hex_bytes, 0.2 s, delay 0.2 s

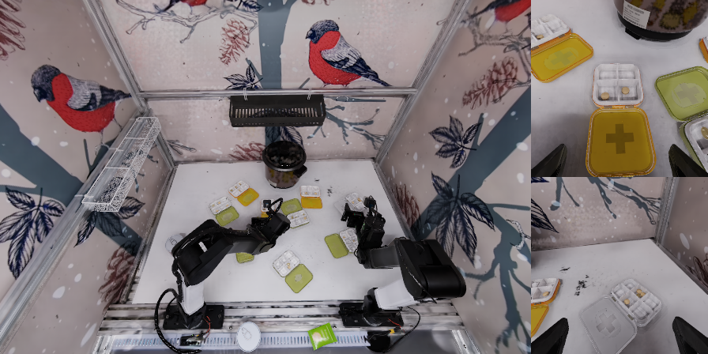R 381 781 489, 17 23 96, 98 1 -18, 91. L 3 841 472, 1 60 80, 100 -3 1, 86. Camera 887, -1 76 65, 100 1 0

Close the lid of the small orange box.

8008008008008008000007D180486C83A7D78090C3
